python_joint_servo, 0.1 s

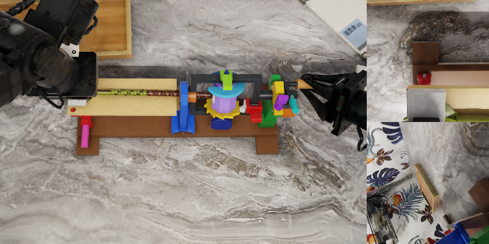R joints -11 93 32 22 -55 79, 360 -238 96, 60 71 -35, -50 0 -87, 16. L joints -27 96 79 -58 -5 -26, 331 154 137, 28 -4 -96, 0 -100 4, 21. Camera -4 -6 834, 36 -2 -93, 1 -100 3
right.servo_j([-0.195, 1.616, 0.566, 0.378, -0.969, 1.380])
right.gripper.move(0.016)
left.servo_j([-0.465, 1.673, 1.381, -1.008, -0.093, -0.462])
left.gripper.move(0.021)

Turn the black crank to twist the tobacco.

right.servo_j([-0.194, 1.618, 0.567, 0.366, -0.968, 1.374])
right.gripper.move(0.014)
left.servo_j([-0.464, 1.697, 1.350, -1.015, -0.103, -0.468])
left.gripper.move(0.000)
